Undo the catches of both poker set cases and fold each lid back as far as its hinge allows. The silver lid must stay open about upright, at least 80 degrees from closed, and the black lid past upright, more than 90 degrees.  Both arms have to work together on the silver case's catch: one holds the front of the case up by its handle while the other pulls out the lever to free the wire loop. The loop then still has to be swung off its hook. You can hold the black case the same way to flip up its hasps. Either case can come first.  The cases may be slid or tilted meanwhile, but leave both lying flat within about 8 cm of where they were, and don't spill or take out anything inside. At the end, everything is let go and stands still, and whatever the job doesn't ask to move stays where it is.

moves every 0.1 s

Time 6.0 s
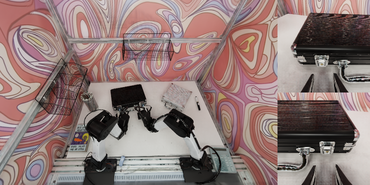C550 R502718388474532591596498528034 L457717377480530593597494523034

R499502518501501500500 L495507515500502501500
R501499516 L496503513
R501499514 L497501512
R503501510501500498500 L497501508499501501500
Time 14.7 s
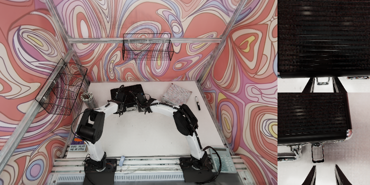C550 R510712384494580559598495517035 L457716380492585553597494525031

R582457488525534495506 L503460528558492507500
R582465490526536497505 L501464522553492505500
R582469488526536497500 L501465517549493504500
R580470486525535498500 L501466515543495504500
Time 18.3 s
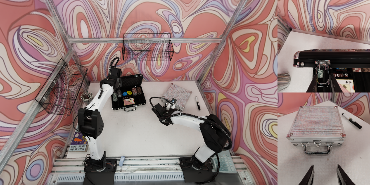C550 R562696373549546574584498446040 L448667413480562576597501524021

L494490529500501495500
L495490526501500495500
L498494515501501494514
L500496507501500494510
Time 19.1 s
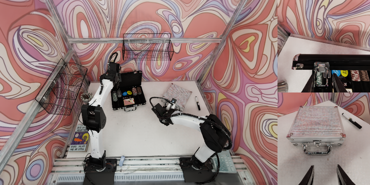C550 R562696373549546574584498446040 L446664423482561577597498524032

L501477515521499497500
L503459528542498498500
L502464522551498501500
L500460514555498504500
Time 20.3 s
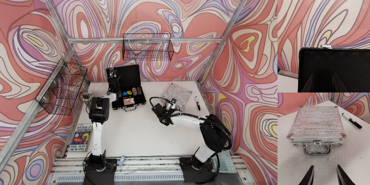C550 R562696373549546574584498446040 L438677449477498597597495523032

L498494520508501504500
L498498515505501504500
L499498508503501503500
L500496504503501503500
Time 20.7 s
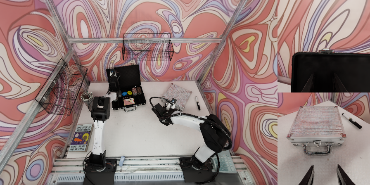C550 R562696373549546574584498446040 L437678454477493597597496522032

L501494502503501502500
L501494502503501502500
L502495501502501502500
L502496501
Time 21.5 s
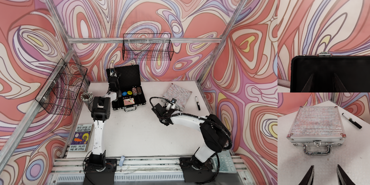C550 R562696373549546574584498446040 L438676455478490597598497521032

hold
hold
R501513506495498507500
R501525512490497514500
R510537516485496517500 L499497499501500499500
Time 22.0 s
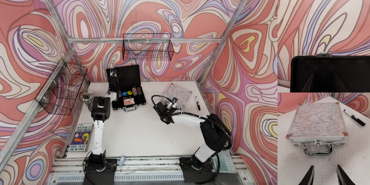C550 R562697375547550573584501446040 L438676455479490597598497521032

R517545515481495516500 L499495499503500499500
R519547513480495512500 L505493486503500499500
R517545512481494510500 L510492474504501499500
R512540511486494507500 L529503457498508500500
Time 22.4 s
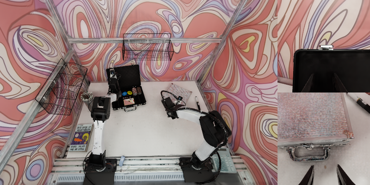C550 R572710381540568561582503443040 L437681451479492597598498521032

R510532513491495505500 L545499447496514500500
R506526513495496503500 L567491447496523499500
R505524511496496501500 L580489453495528498500
R502519509497496501500 L582497457493530498495
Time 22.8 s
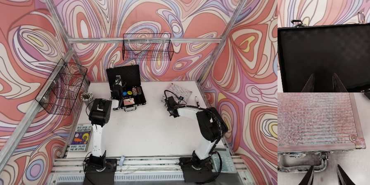C550 R576716384538572558583502444040 L453686438496501600600500504032

R500515508499497501500 L580508457490530498495
R504510503500495502500 L579516454486530498500
R509507498500494502500 L578518452485530498500
R515507493499492501500 L578516451485530498500
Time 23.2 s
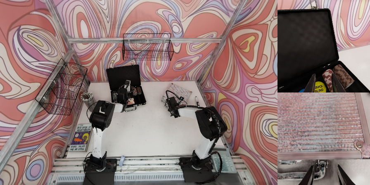C550 R578720385536573558584502445040 L477691427526512596597499474028

R516502491500490501500 L577514450485531498500
R514498493500489501500 L576515449484530498500
R516499492499490499500 L575516448484530499500
R516502490497493497500 L574515447484530499500
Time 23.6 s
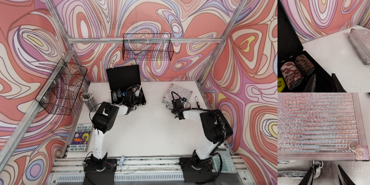C550 R583720383530574561588503453041 L504699414556526579582492444028

R515505486495494496500 L574512448485530499500
R510494478495497494500 L573511451486529498500
R507483470495500492500 L572516453486529498500
R494463466505503487500 L569531453484528500500
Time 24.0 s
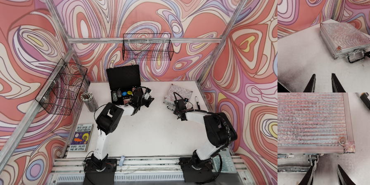C550 R586718379531574560589500455041 L526700403575530559565485425028

R480448467516504483500 L566542453483527502500
R469450469521503484500 L557541457484523502500
R471456472522504486500 L550533462487520502500
R478471479517504492500 L538521471491515501500
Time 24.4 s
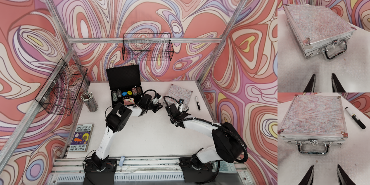C550 R572700371537554576591497458041 L547713392587537533544474414028

R481481483513503496500 L530513480494511500500
R492491489507503498500 L517508486496507501500
R500495493504503499500 L509506489497504501500
R505497495502503499500 L503505490497503502500
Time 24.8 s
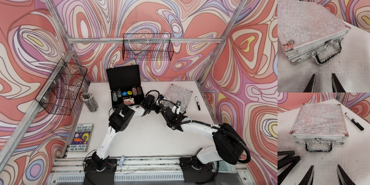C550 R568697369538548579590499457041 L553714390589537527538472412028

R504498496502502499500 L503504491497502501500
R503498497 L503504491497502501500
R503498497 L503504491498502501500
R503499497 L503504492
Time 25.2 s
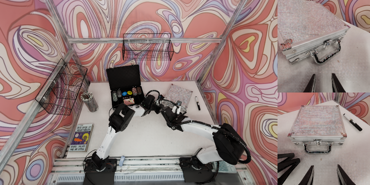C550 R568696369540546579590499456041 L553715389589537526538471412028

R502501497 L502503494
R501502498 L500502496
R500502498 L499502498
hold
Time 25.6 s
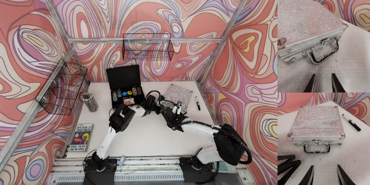C550 R569696368540546579589499455041 L554715388589538524536471412028

hold
hold
hold
hold
hold
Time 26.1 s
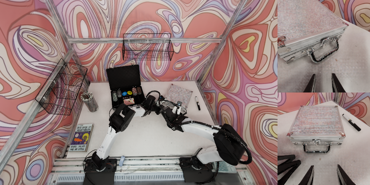C550 R569696368540546579589499455041 L554716388589538524537470412028

hold
L500498501
L500498501
L500498501
L499505501493502502500
L497512501486504504500
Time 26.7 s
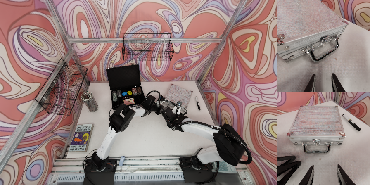C550 R569696368540546579589499455041 L554717387589540522536469412028

L500512505482505504500
L500513510482504503500
L498514512482503503500
L497515510483503503500
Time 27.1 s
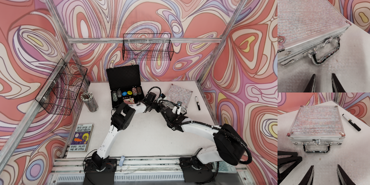C550 R569696368540546579589499455041 L555718390589544513533458415028

L499512509484503502500
L500510508486503502500
L505508508489502501500
L509508507491502501500
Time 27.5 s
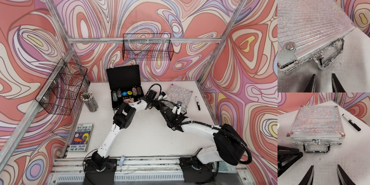C550 R569696368540546579589499455041 L557720393589545507531450419028

L512508506494501500500
L513508504496500500500
L512508500497500500500
L512506500
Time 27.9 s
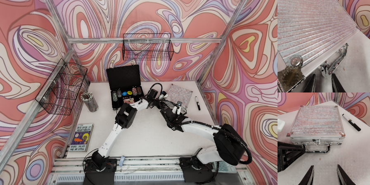C550 R569696368540546579589499455041 L560722396589545506531448420028

L511504499
L510503500
L505504500
L503504501
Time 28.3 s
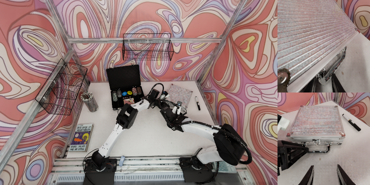C550 R569696368540546579589499455041 L563722395590544505530448420028

L501505501
L501505501
L501504501
L501504501
L501504501
L501503501
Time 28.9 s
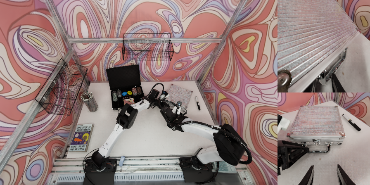C550 R569696368540546579589499455041 L563722395590544505530447421028

L500503501
L500503500
L500503500
L500503500
L500503500
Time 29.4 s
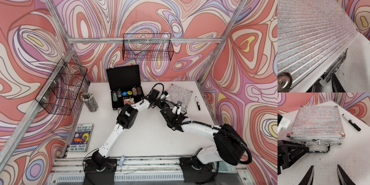C550 R569696368540546579589499455041 L563722396590544505530447421028

L499503500
L499503499
L499503499
L499503499
L499503500500500500472
L499503499500500500472
